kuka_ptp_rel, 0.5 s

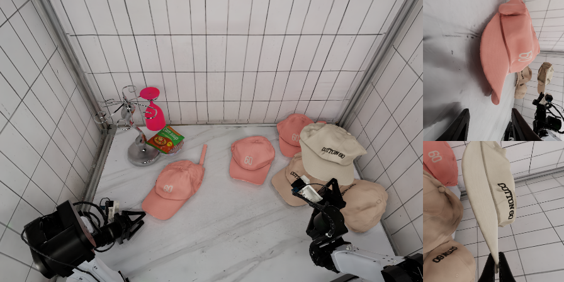R joints 19 71 8 68 50 -82, 307 -332 201, 86 -51 5, -14 -15 98, 4. L joints 39 102 32 -22 67 3, 259 314 40, 56 -73 -38, 22 -31 93, 46. Camera -96 61 903, 64 0 -77, -1 -100 0

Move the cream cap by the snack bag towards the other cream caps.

R: GRIP(0.0)
L: PTP_REL {A1 -16.41, A2 -15.96, A3 11.92, A4 -19.10, A5 -21.15, A6 -16.33}
L: GRIP(46.2)
